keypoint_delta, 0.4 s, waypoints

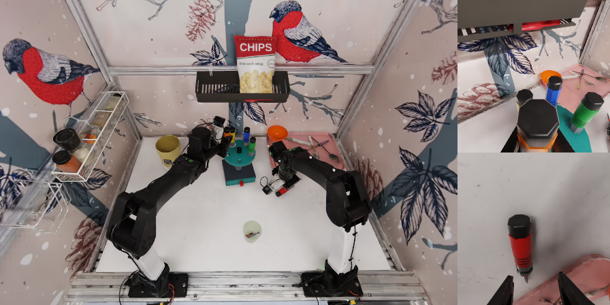R 250 819 522, 17 97 20, -57 -7 82, 44. L -8 607 603, 53 26 80, 83 -1 -55, 26. Camera 885, 0 76 65, 100 0 0

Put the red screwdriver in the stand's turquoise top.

R503515496507496494509504485 L501499499477502515520501487
